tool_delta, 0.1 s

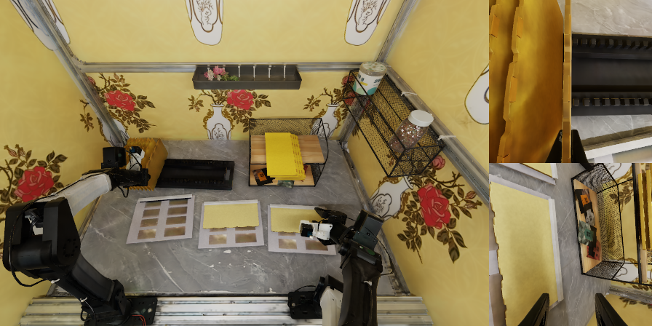R 245 679 324, -33 54 78, 13 -79 60, 43. L -401 701 508, 12 80 59, 99 -10 -7, 4. Camera 799, 0 77 64, 100 1 0

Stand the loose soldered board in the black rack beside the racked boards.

R500500500500500500501 L494500500499499498496
